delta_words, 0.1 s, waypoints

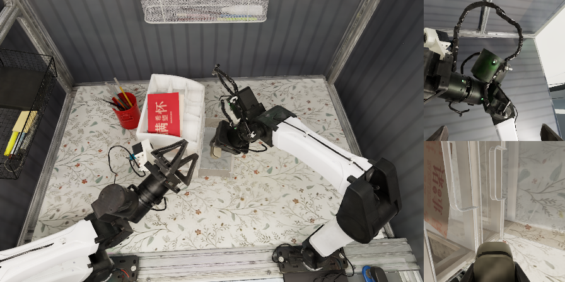R 18 670 403, -54 81 20, 82 57 -8, 27. L -55 531 298, 68 -24 70, -20 -97 -13, 83. Camera 851, 0 85 53, 100 0 0

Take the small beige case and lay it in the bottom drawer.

R right 10 down 40 away 28 tipaway 2 cw 1 tipright 7 close 27 L left 4 down 9 away 8 tipleft 10 open 5
